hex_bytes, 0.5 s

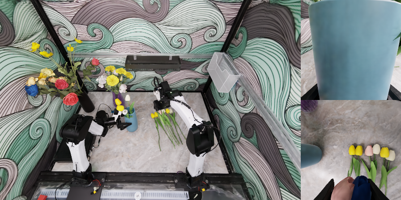R 54 690 539, -27 88 39, 90 10 41, 50. L -148 758 487, 98 2 21, 21 -2 -98, 87. Camera 886, 0 75 66, 100 0 0

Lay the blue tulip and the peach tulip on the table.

6BE86DA4E73C6C3864936800800800800800800418
